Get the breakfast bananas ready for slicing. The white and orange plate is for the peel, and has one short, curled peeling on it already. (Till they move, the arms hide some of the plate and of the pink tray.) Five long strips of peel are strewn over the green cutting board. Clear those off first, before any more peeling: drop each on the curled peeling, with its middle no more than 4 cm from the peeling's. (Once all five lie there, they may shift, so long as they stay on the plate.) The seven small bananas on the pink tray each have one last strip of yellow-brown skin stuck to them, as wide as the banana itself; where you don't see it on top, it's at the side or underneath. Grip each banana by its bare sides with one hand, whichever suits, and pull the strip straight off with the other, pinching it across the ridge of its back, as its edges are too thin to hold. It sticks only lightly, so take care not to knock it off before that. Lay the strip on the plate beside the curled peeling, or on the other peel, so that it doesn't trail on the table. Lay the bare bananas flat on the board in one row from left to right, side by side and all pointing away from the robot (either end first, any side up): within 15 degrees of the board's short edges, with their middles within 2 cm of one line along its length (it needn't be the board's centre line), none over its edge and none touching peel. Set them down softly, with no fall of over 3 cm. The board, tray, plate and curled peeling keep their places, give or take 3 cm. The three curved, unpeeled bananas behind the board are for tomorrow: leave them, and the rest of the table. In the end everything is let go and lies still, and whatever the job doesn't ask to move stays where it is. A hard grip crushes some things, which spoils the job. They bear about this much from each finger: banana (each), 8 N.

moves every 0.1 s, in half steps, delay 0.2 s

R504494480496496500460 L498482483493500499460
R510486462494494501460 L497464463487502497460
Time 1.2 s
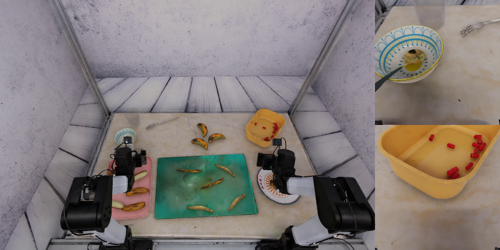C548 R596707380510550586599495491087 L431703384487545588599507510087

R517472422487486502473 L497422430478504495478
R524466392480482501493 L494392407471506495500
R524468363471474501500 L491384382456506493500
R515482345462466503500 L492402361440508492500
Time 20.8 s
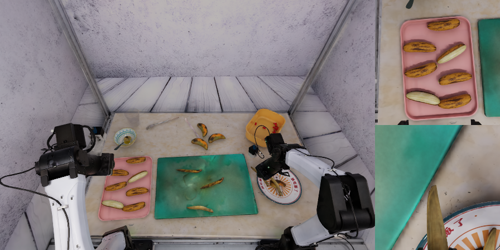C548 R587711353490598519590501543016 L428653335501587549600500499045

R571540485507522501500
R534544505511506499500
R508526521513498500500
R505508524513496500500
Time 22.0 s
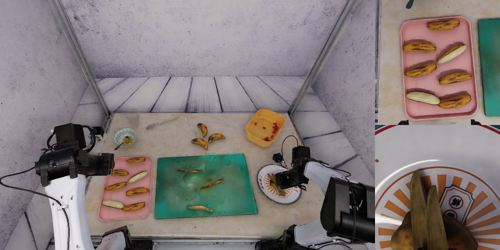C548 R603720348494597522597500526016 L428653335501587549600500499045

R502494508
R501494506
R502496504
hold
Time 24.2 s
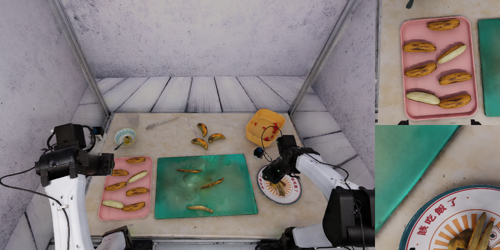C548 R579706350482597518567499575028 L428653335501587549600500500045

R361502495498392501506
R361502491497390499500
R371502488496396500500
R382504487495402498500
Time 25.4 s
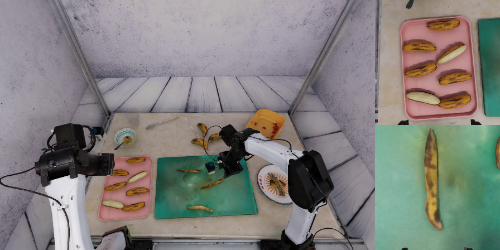C548 R537705353476597495465496594039 L428653335501587549600500500045

R498508483492498497500
R499506489495498498500
R499502494
hold
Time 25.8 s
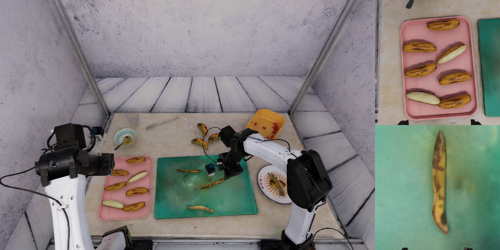C548 R536707351477597491463500593039 L428653335501587549600500500045

hold
hold
R485512496
R470524493
R453540490
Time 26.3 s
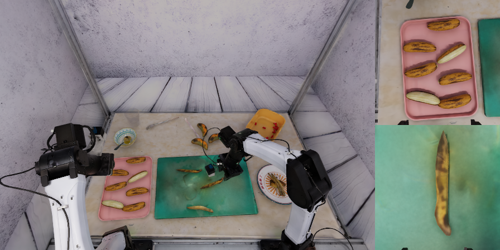C548 R536707351477597491463500593039 L428653335501587549600500500045

R448550490
R459554494
R472554498500506500500
R486550503501508502500
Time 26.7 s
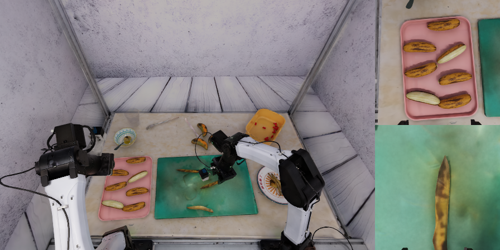C548 R528712348478597489460501591039 L428653335501587549600500500045

R494548505503506501500
R499544503503506501500
R497542504
R499530503
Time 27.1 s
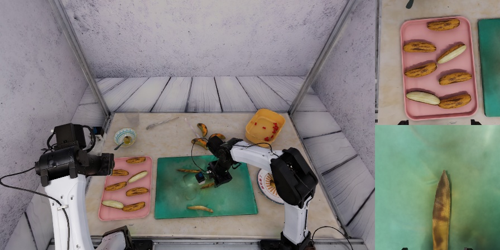C548 R527719348477597490461501592039 L428653335501587549600500500045

R499520503
R501512502
R503512501
R504512498
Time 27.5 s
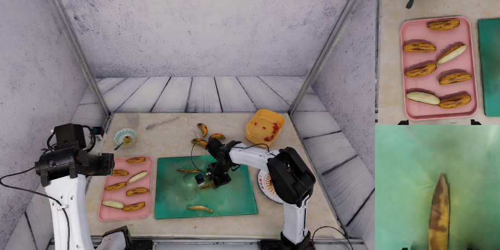C548 R526721349477597491461500592039 L428653335501587549600500500045

R504512498
R504510498
R503506501
R503504501499502498468
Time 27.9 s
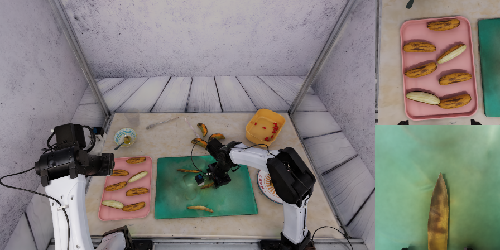C548 R526722348477597491462500593039 L428653335501587549600500500045

R503502501499500498468
R503500501499500498485
hold
hold
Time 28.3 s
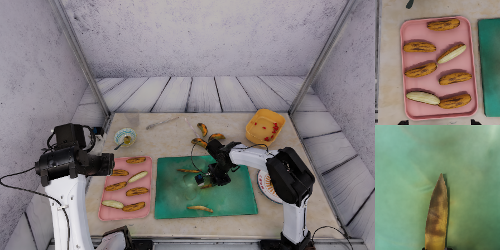C548 R526723348477597491463500593009 L428653335501587549600500500045

hold
hold
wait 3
R503474501
R503448501
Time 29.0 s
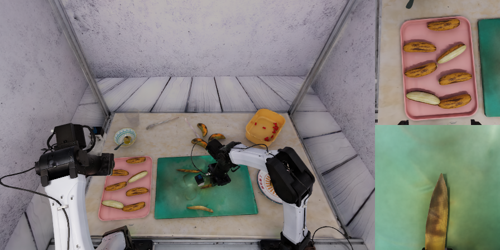C548 R526723348477597490463501593009 L428653335501587549600500500045

R532416502503522501500
R564392504504544503500
R614406501506576504500
R652440500505600502500
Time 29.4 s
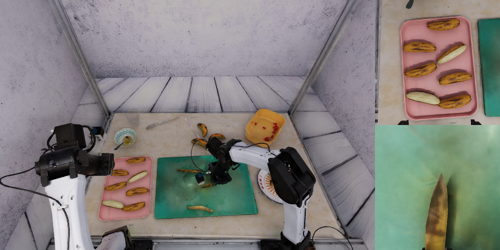C548 R529715348478597490468502595009 L428653335501587549600500500045

R672480495500614500500
R665496505502618499500
R659492515507620501500
R658488518512620501500
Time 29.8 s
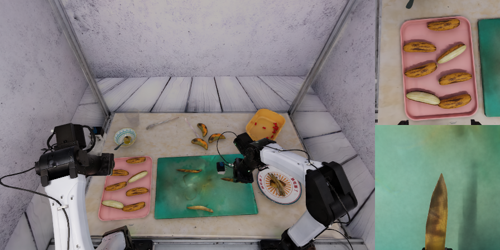C548 R557709346477597501523504597009 L428653335501587549600500500045

R661488518513620500500
R664490515513620498500
R648510516511608499500
R634526514510598497500
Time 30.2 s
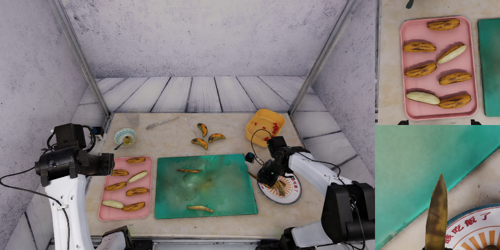C548 R584709346484598514577503564009 L428653335501587549600500500045

R583544515510564497500
R546556517512536496500
R516542519512516496500
R511518522514508497500
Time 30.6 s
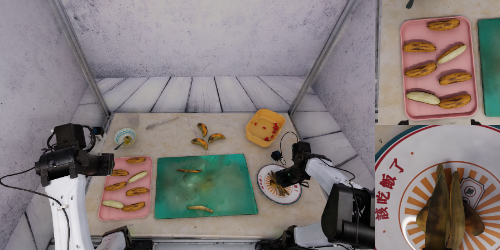C548 R600715345492598518596503529009 L428653335501587549600500500045

R509496527516504496500
R509494522514504497500
R506494517512502496500
R505494515510502497500
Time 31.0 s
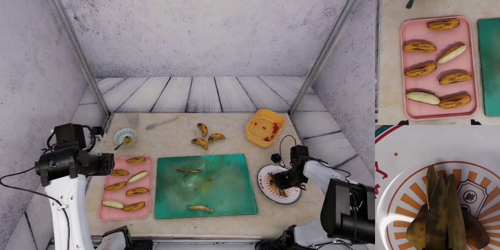C548 R600718346492598519596502527009 L428653335501587549600500500045

R505496511508502498500
R504496507506502499500
R502496504
R502494504
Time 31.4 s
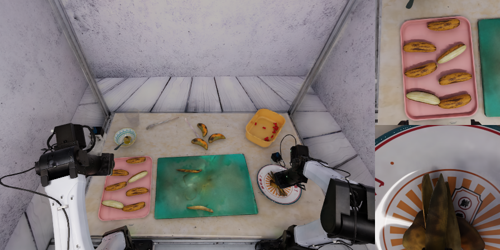C548 R601718348493597522596501527009 L428653335501587549600500500045

R501496502
hold
hold
hold
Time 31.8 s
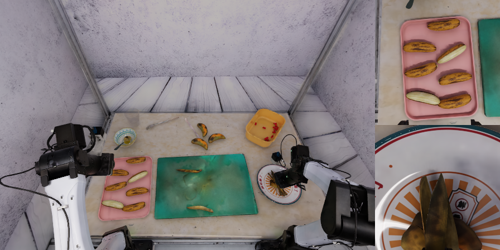C548 R601718348493597524597500526009 L428653335501587549600500500045

R499500498500500500513
R499500498500500500513
R499500498500500500508
hold
hold
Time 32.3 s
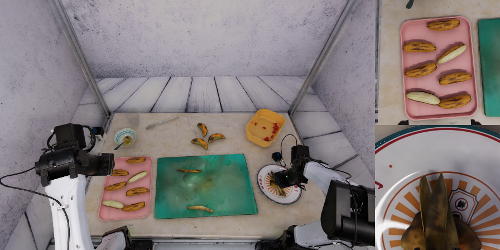C548 R601718348494597524597500526021 L428653335501587549600500500045

hold
R501476497
R500452496
R463434485500482500500
R428422476500466500500
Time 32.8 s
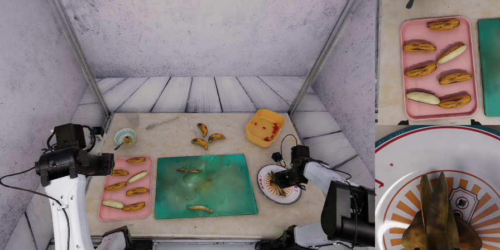C548 R601716347493597523597500526021 L428653335501587549600500500045

R377446458497444499500
R348472446496430500500
R338494440493426499500
R342506433492426497500
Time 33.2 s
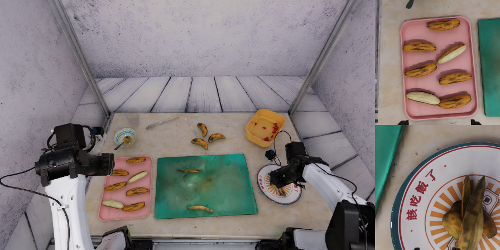C548 R585706344488596525587498549021 L428653335501587549600500500045

R343506435492428497519
R345504440495430498519
R346504447496432497510
R340498457499434498500
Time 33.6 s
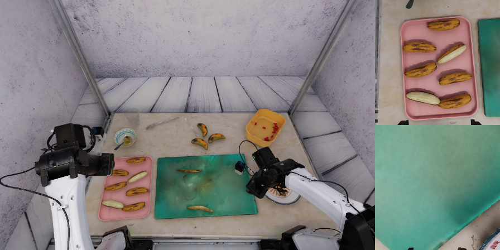C548 R557707332479597514557500582039 L428653335501587549600500500045

R341490467503436501500
R347490471504438503500
R378492480504450503500
R404496483504460503500
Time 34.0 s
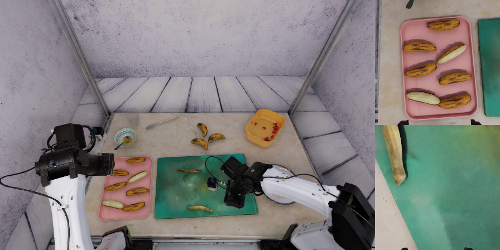C548 R532707324477597504524501597040 L428653335501587549600500500045

R444496490502474504500
R468496494501484502500
R481496498501490502500
R484496499501492502500
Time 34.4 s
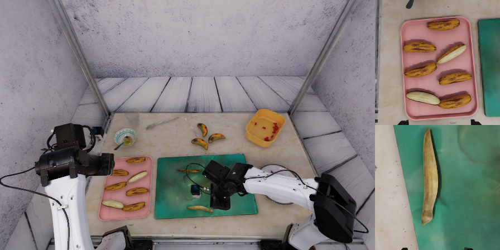C548 R523707322476597502509500600040 L428653335501587549600500500045

R484498499501492502500
R484496499501492502500
R487498500498494501500
R491500500
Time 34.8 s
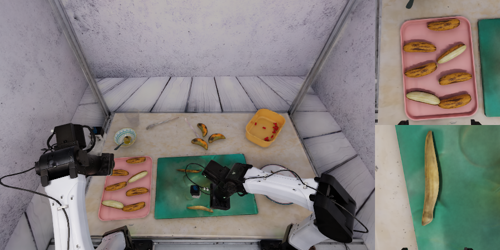C548 R522707322476597502508499600040 L428653335501587549600500500045

R496502497
hold
hold
hold
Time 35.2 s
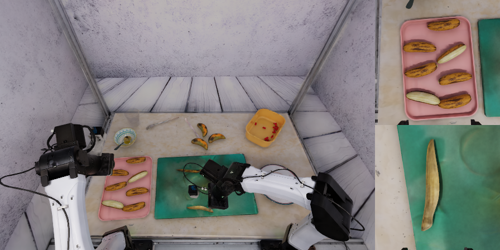C548 R520706322475597502506500600040 L428653335501587549600500500045

R487512497500502500500
R472524498500504500500
R455536500500506500500
R445540505503510501500
R447538511504512504500
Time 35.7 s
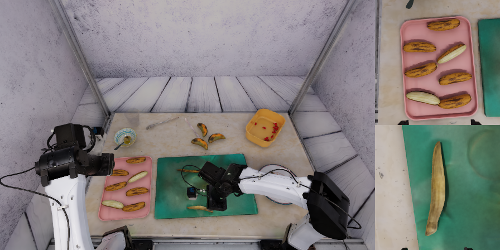C548 R518710320477597499504502600040 L428653335501587549600500500045

R455536513507512505500
R473534518507512505500
R484534517506510504500
R494536514505508502500
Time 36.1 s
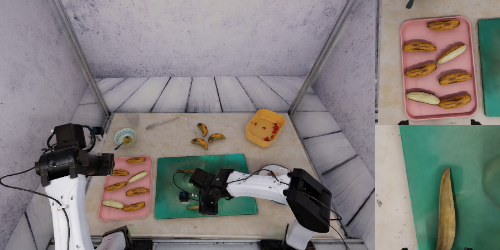C548 R511717319477597499506502600040 L428653335501587549600500500045

R503540510504508500500
R507534505504508498500
R507522505504506498500
R505512506504506498500
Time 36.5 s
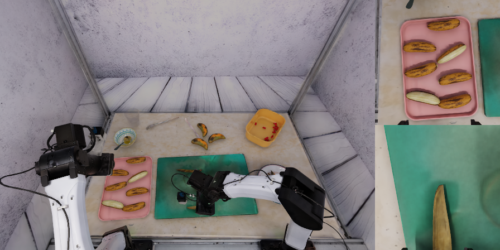C548 R510721320475597500507502600040 L428653335501587549600500500045

R507510505504506498500
R509512505503506496500
R509512505503506496500
R511510504503504496472
